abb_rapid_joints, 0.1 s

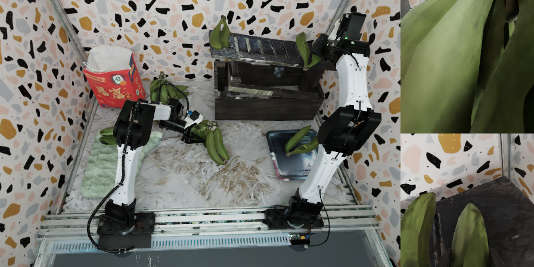R joints -16 116 127 -43 -7 18, 553 -437 341, 84 -11 -53, -32 -89 -32, 35. L joints -19 136 88 -38 74 78, 350 11 51, -30 -92 -27, -95 27 12, 61. Camera -179 46 851, 56 -2 -83, -3 -100 0
T_ROB_R: MoveAbsJ [-15.9,116.2,127.3,-43.3,-6.8,18.2], vmax, fine, tool0;
T_ROB_R: g_MoveTo 34.9;
T_ROB_L: MoveAbsJ [-19.4,135.7,87.8,-37.7,74.1,78.0], vmax, fine, tool0;
T_ROB_L: g_MoveTo 60.8;

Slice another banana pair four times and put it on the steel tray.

T_ROB_R: MoveAbsJ [-22.7,121.4,132.5,-46.6,-11.4,14.5], vmax, fine, tool0;
T_ROB_R: g_MoveTo 28.3;
T_ROB_L: g_MoveTo 54.4;
